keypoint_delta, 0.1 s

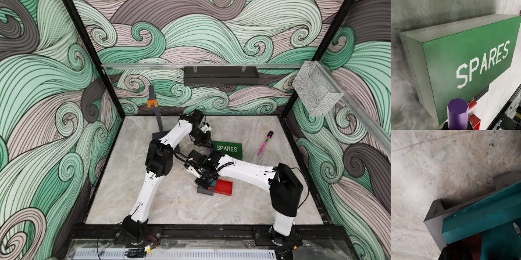R 38 790 332, -9 99 10, 57 -3 82, 12. L 87 795 547, 66 74 -15, 72 -68 -14, 13. Camera 879, 0 77 64, 100 0 0

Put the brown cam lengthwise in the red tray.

R505499494503499498495501487 L500500500490509502509491498
